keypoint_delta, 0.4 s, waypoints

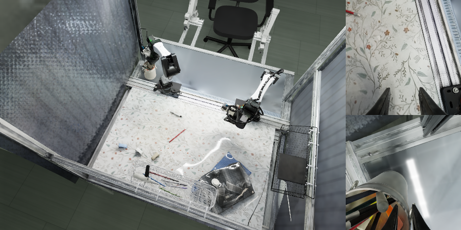R -158 1339 1119, -23 96 14, 59 2 81, 21. L 362 1323 648, -50 82 27, 48 0 88, 38. Camera 1448, 0 89 45, 100 0 0

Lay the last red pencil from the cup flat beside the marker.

R497438465505501521504489532 L500500500498500496502500504
